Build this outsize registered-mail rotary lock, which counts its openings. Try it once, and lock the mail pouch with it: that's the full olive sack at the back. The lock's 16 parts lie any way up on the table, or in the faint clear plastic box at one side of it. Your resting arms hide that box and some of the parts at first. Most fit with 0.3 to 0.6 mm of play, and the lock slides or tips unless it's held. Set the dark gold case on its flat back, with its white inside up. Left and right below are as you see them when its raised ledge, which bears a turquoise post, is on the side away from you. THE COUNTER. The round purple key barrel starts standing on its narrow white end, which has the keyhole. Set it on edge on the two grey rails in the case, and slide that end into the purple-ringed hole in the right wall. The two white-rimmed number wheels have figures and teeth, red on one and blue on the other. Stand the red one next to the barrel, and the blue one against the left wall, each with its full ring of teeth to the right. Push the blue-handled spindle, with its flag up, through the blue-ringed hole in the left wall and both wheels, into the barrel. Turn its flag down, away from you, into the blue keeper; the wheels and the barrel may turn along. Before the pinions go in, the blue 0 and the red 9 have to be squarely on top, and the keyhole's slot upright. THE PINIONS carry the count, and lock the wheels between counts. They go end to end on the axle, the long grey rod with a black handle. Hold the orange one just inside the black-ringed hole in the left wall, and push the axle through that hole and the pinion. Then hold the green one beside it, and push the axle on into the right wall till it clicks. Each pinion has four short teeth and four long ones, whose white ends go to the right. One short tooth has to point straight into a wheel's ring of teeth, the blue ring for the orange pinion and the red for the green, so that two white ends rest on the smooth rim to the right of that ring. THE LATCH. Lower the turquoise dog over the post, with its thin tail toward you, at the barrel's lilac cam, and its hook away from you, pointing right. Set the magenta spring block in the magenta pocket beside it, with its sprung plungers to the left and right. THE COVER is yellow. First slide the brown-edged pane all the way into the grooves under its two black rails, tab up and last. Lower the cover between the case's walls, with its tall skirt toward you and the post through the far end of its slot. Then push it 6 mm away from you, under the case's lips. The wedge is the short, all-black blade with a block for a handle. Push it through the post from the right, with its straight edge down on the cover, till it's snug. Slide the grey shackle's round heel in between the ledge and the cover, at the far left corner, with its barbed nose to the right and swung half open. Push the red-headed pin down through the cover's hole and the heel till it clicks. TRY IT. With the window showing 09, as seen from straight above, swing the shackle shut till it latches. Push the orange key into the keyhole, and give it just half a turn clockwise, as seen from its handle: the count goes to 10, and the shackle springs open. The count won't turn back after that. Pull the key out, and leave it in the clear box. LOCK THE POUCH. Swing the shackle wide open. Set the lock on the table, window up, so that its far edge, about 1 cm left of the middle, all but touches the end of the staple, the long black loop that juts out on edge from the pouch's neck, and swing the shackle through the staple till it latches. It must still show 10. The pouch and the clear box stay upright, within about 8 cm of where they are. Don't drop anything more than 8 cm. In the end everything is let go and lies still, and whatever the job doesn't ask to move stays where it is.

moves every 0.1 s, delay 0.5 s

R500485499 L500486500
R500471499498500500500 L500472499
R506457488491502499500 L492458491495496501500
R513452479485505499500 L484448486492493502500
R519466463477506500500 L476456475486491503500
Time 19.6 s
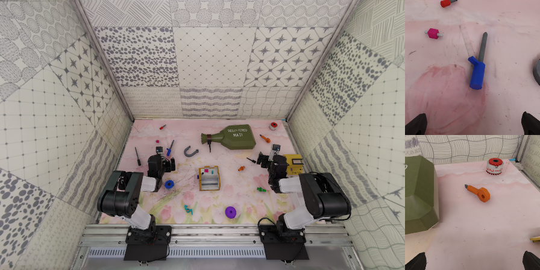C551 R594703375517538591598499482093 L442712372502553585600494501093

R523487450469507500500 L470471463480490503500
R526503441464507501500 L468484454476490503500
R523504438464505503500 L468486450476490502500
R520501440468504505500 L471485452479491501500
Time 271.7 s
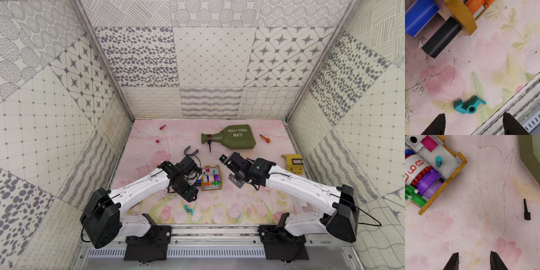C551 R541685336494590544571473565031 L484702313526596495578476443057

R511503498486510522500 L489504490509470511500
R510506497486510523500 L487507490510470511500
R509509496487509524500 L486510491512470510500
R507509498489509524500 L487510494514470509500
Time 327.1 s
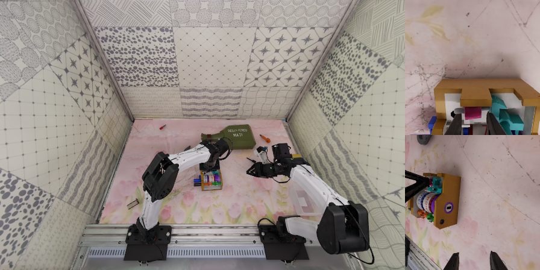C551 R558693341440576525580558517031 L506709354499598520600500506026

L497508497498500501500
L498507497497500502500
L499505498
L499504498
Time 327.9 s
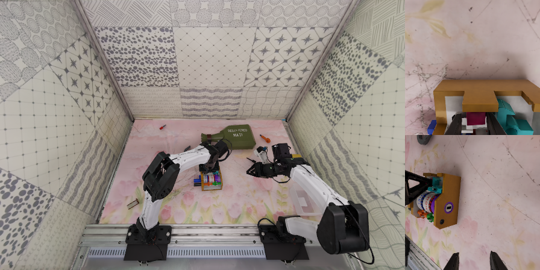C551 R558693341440576525580558517031 L505712353497598519600502506026

hold
hold
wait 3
L500498499
L500495500
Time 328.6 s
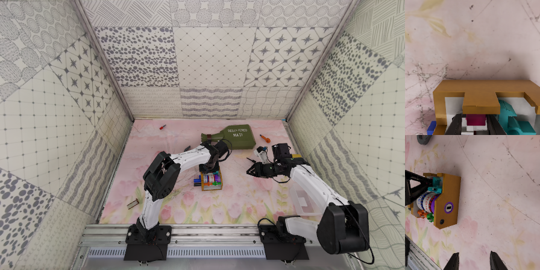C551 R558693341440576525580558517031 L505712353497598518600502506026

L500493500
L500492501
L501484502
L502475503503500499500
L502469504503500498500
L501466503503500498500
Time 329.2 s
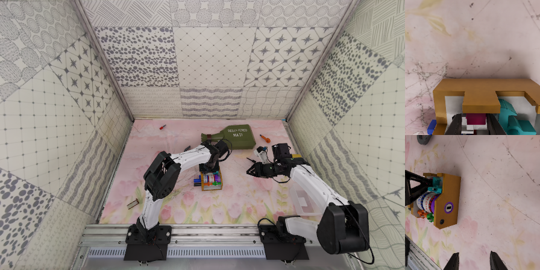C551 R558693341440576525580558517031 L505712353497598517600502506026

L500472501503500498500
L500478501503500498500
L500483501503500498500
L501483502504500498500
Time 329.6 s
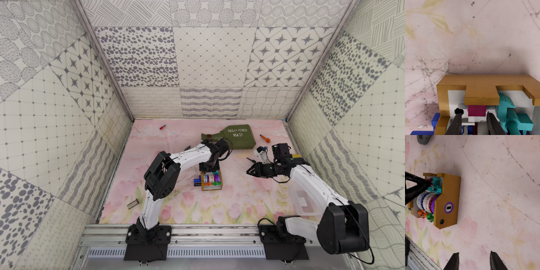C551 R558693341440576525580558517031 L505708353496599516600503506026

L502483504505500497500
L503483504505499497500
L503484504505499497500
L502485504505499497500
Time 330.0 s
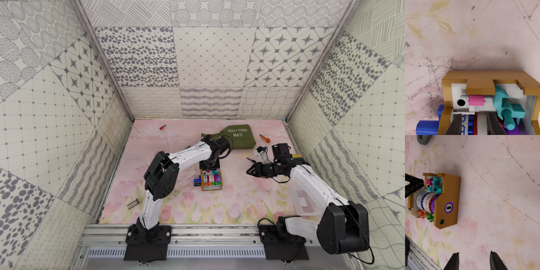C551 R558693341440576525580558517031 L505705352495599514600505506026

L501490503504499498500
L500495503
L500501502
L500503502
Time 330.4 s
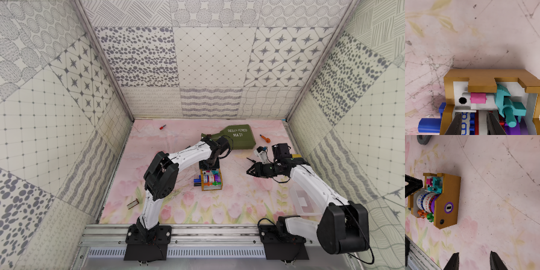C551 R558693341440576525580558517031 L505704352496599515600504506026

L500503502
L500503501
L500503501
L500503500
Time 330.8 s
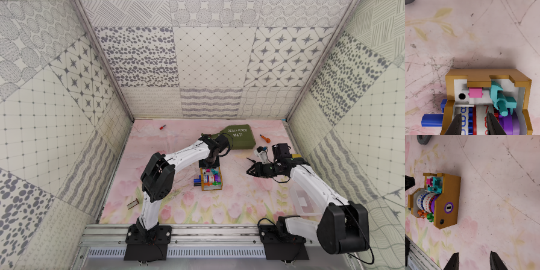C551 R558693341440576525580558517031 L505701353498598518600501506026

L500503499
L500503499
L499503499
L499503499
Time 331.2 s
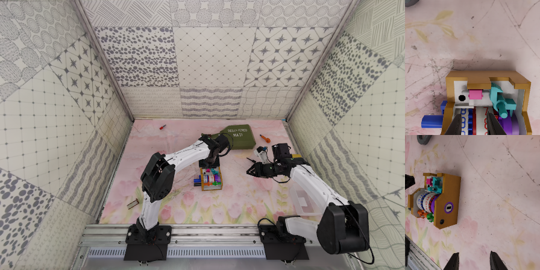C551 R558693341440576525580558517031 L505700354498598519600501506026

L499503499
L499503499
L499503499
L500503499
L500503499
R509502504497507497526 L486498495496502494500
R518504507495513493526 L473493491494503488500
R517503506495512493513 L476490491494503487500
R523503508495516492500 L479478494498504481500
R527503510494519491500 L482478491499508477500
R532504512494523489500 L475483484500510474500
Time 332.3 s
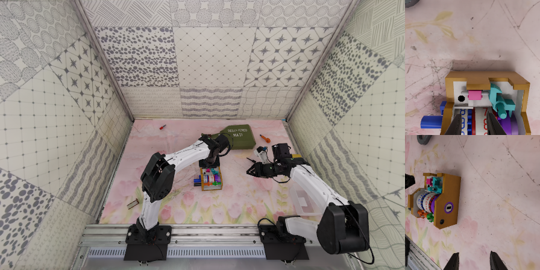C551 R558693341440576525580558517043 L505701353498598518600501506026

R534503513494525488500 L472481486502511473500
R534504513494526488500 L475480489506512472500
R536505513494528488500 L480479490510513471500
R536505513495528488500 L482480490513514473500
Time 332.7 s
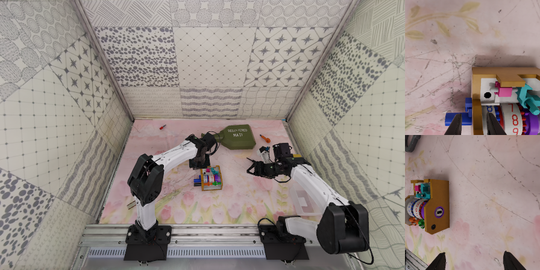C551 R563695342449581528585552503056 L493701350509599512599490507026

R537506513495529488500 L482480490516514474500
R537505514497529488500 L483478492519514475500
R538504515498529488500 L482478492521514476500
R539502516500529488500 L494480496518513482500
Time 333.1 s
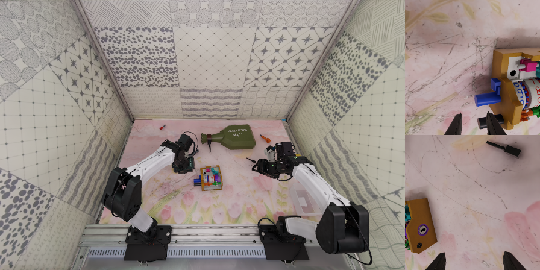C551 R571696346465587534588543481056 L478699345530595512595469505026

R539501517502529488500 L505483499514512488500
R539500518503530488500 L513485501510511492500
R539500518504530488500 L512487501507508493500
R539500518505530488500 L510489501506506494500
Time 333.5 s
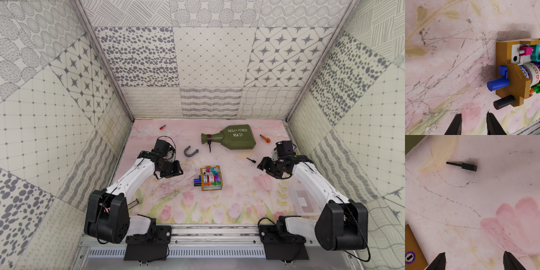C551 R580699348482592535585532457056 L466697341549585521587451497026

R540499517506530487500 L509489501505505494500
R540498517507530487500 L507491501504504495500
R541498517508530487500 L505493500503502497500
R541498517509530487500 L503496500
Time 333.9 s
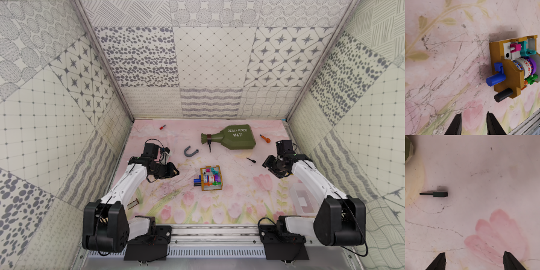C551 R589701351501593536574524437056 L465695340555580524583446489026

R541497517509529487500 L501498500
R540496517510529486500
R541495516511529486500
R541495516512529485500
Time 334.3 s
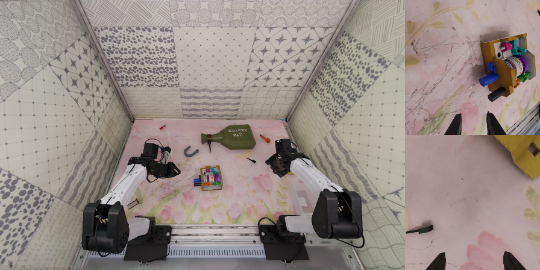C551 R597703354519591536558519421056 L467693340560577524580443484026

R541494515513529485500
R539494514513527485500
R536493512513524486500
R532492510512521488500
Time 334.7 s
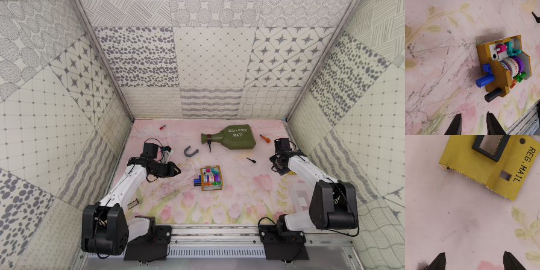C551 R606704358536587534539519410056 L467692341560576525580442482026

R525491508509515490500
R521491507508513491500
R519492506507512491500
R520494505506512491500
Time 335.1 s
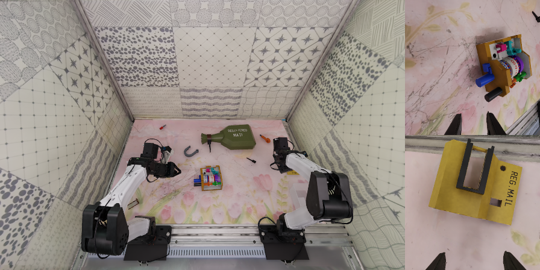C551 R614706360550581531522523405056 L467692341560576525580442482026

R520495505505512491500
R520495504505512491500
R519494504506512492500
R516494503505509493500
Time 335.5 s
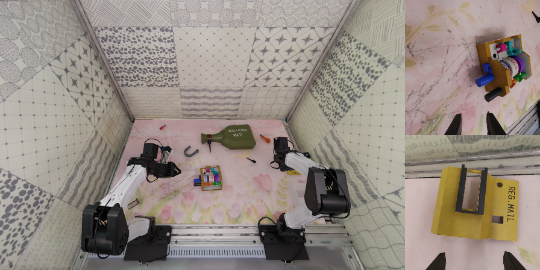C551 R619706363559575530511530405056 L467692341560576525580442483026

R514493502504507494500
R511494501502505494500
R510494500501505494500
R510495500501505495500
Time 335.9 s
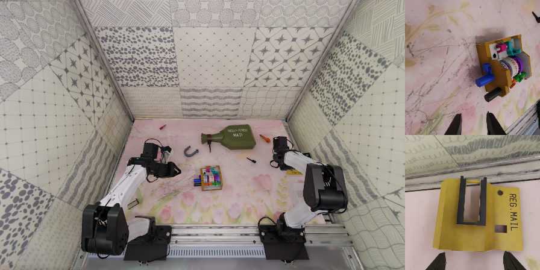C551 R622706364564571528505533406056 L467692341560576525580442483026

R509495500501504495500
R508496499500503496500
R505497499500502497500
R503499500
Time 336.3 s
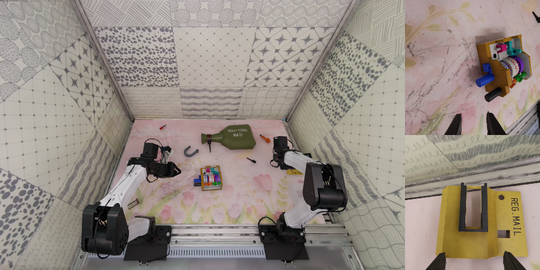C551 R623706364566570528503535406056 L467692341560576525580442483026

hold
hold
hold
hold
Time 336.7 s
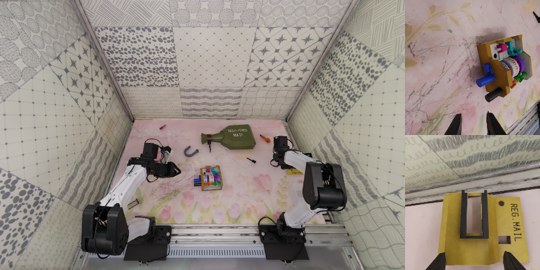C551 R625705364569567526501535406056 L467692341560576525580443483026

R504504502
R508508504
R510511505
R508511505
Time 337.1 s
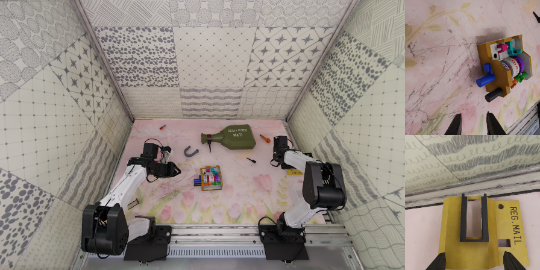C551 R625705364570567526501535406056 L467692341560576525580443483026

R503508504
R501508504
R501509503499498502500
R502512502499498502500
R501511501498498502500
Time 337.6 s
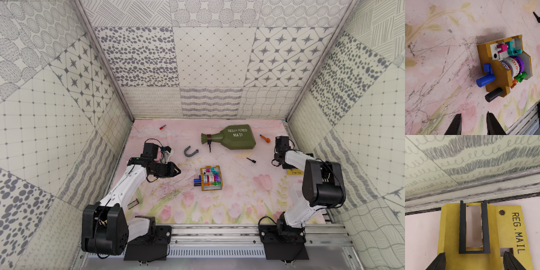C551 R629707365571566524499536407056 L467692341560576525580443483026

R500509502499497502500
R499509502499497502500
R498509501499497502500
R497509500498497503500
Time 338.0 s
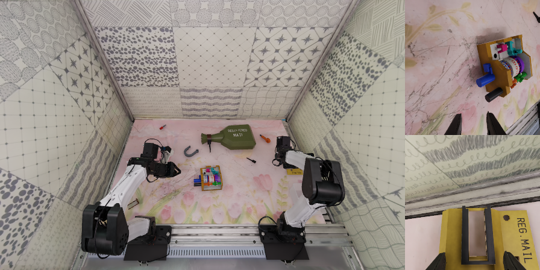C551 R631708366572565524498537407056 L467692341560576525580443483026

R496508499498497503500
R496508498498497503500
R495508499498497503500
R495508499497497503500
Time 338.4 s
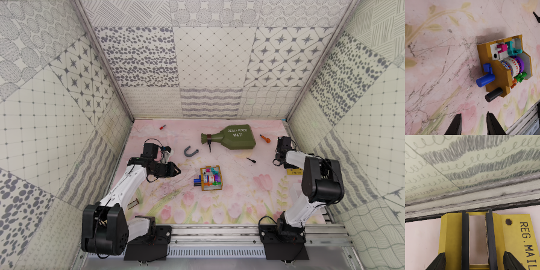C551 R632708367572564525498538407056 L467692341560576525580443483026

R496507498497497502500
R497506497498498502500
R498505497
R499502498
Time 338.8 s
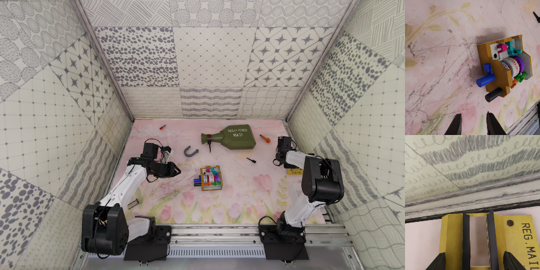C551 R632708367572565525499538407056 L467692341560576525580443483026

hold
hold
hold
R501499500500500499460
